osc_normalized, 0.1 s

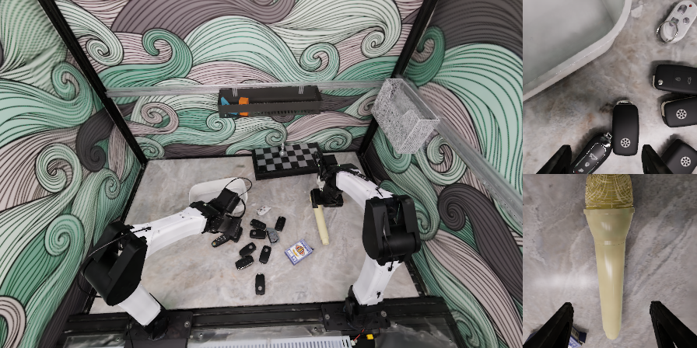R 367 -270 89, 16 0 -99, 0 -100 0, 64. L 305 95 74, 37 -12 -92, -35 -94 -2, 59. Camera -108 -21 856, 65 -1 -76, -4 -100 -2

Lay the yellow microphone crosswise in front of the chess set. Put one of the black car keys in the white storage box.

[0.000, 0.000, 0.000, 0.000, 0.000, 0.000, -0.36, -0.005, -0.017, -0.009, -0.002, 0.008, -0.007, -0.24]
